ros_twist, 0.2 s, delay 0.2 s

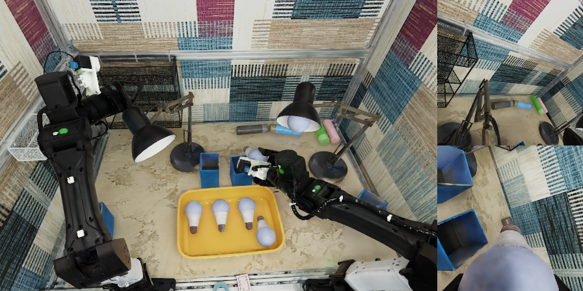R 332 -56 243, 83 39 -39, 52 -29 80, 64. L 374 310 482, 86 -49 -17, -33 -77 55, 80. Camera -163 71 886, 65 0 -76, 1 -100 0

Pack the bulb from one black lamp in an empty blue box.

right_twist: {linear: {x: -0.005, y: -0.120, z: -0.023}, angular: {x: 0.00, y: 0.31, z: -0.28}}
right_gripper: {position: 0.054}
left_twist: {linear: {x: 0.069, y: -0.080, z: 0.039}, angular: {x: 0.15, y: -0.27, z: 0.15}}
left_gripper: {position: 0.080}
